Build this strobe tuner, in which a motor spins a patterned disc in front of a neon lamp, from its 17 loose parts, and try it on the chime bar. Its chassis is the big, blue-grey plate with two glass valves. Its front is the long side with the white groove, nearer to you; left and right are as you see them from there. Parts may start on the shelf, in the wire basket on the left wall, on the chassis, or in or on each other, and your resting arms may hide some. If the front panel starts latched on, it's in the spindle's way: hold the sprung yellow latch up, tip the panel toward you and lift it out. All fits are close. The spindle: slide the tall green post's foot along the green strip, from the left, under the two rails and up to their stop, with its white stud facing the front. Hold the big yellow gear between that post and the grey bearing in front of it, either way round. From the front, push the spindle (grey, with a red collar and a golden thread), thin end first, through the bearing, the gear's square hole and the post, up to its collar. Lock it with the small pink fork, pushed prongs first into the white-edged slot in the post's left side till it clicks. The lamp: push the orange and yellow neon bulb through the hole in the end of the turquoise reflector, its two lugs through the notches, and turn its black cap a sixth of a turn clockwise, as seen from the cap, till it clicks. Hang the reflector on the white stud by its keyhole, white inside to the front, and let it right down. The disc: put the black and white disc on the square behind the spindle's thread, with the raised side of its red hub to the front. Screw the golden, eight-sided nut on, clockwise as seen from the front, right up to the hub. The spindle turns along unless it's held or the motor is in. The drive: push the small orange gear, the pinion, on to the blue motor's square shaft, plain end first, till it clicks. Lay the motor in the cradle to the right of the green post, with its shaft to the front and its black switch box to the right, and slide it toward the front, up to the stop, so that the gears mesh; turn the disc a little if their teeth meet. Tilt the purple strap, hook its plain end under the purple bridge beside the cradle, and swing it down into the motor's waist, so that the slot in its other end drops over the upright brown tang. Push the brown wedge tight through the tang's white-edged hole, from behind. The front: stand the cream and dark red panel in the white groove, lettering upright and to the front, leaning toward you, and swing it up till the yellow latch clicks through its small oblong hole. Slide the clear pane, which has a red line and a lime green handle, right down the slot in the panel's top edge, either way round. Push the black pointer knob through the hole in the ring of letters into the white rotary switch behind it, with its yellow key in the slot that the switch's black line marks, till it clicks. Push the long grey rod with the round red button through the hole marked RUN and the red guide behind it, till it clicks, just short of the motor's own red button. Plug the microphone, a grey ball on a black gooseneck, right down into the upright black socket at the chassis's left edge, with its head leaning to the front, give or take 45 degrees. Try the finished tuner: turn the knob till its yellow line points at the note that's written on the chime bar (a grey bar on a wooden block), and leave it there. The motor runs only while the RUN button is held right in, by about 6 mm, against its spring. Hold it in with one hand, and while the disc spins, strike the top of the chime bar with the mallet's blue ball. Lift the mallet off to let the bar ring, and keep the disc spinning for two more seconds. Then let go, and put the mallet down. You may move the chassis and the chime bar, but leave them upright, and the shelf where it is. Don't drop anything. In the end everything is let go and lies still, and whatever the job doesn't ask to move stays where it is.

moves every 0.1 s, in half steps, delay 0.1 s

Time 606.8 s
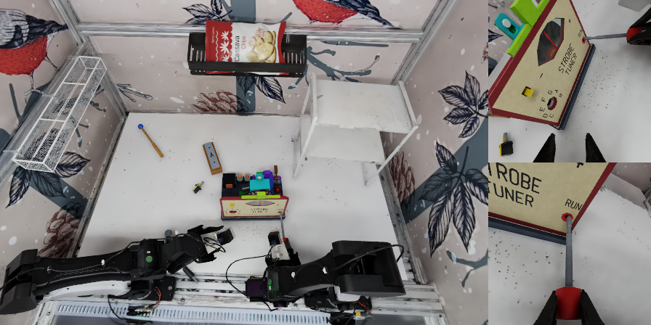C558 R535722313516547587593463503022 L485702315562553557539542418026

R500504498
hold
hold
hold
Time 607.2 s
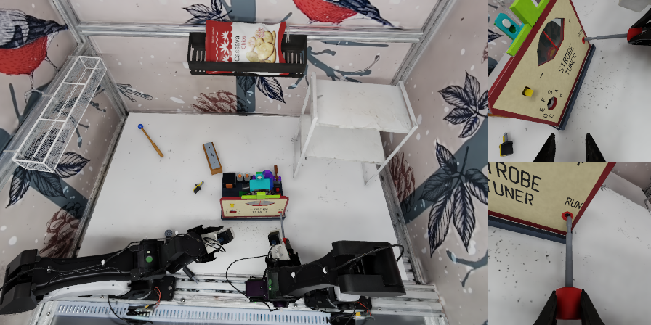C558 R535722313516548586593463503022 L485702315562553557539542418026

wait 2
R496500504500504498490
R492500506500508498490
R492500506500508498490
R492496504
